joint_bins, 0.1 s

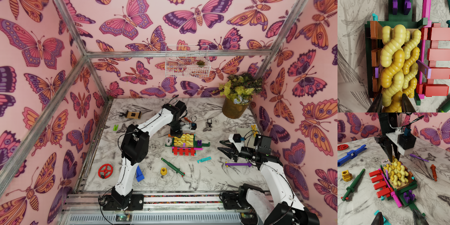R joints -16 53 29 -30 -68 -53, 225 -204 180, 47 83 -28, 87 -49 0, 33. L joints -37 124 108 -66 13 56, 341 5 99, -1 -26 -97, -100 6 0, 26. Camera -120 61 885, 63 1 -78, -1 -100 -2

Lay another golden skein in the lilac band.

128 128 128 128 128 128 87 128 128 128 128 128 128 0
